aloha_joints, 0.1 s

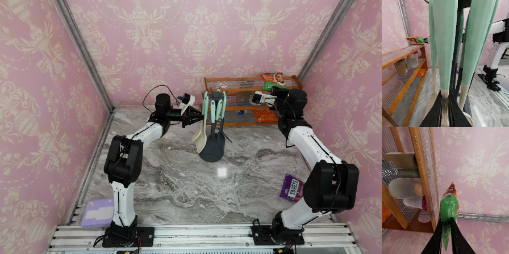R joints -3 93 75 13 -1 -90, 526 -332 337, 100 -4 -9, 9 0 100, 15. L joints -18 117 86 30 76 -1, 422 -5 271, -7 -100 -1, -100 7 2, 11. Camera -121 60 857, 63 -1 -77, -1 -100 1
[-0.307, 2.043, 1.509, 0.526, 1.320, -0.022, 0.12, -0.057, 1.617, 1.308, 0.232, -0.024, -1.573, 0.16]

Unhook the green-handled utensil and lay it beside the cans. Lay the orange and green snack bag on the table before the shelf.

[-0.285, 2.016, 1.525, 0.489, 1.319, -0.024, 0.01, -0.058, 1.610, 1.304, 0.233, -0.026, -1.574, 0.06]
